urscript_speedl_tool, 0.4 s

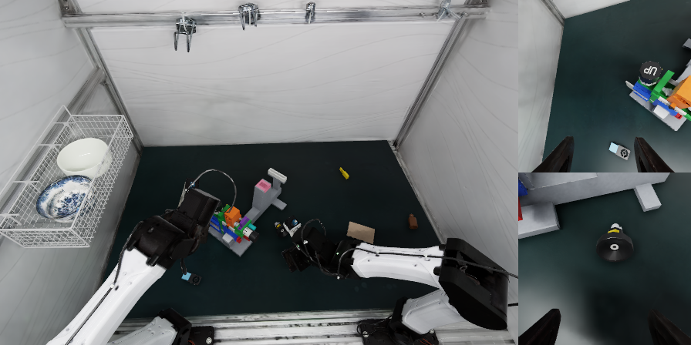R 112 815 372, -33 77 55, 83 -4 56, 82. L -192 618 358, -25 71 66, 96 29 5, 59. Camera 875, 0 77 64, 100 1 0

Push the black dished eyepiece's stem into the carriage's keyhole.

speedl(in_tool([-0.041, 0.020, 0.055, -0.09, -0.17, 0.02]), a=5) # right
rq_move(18) # right
speedl(in_tool([0.000, 0.000, 0.000, 0.00, 0.00, 0.00]), a=5) # left
rq_move(87) # left
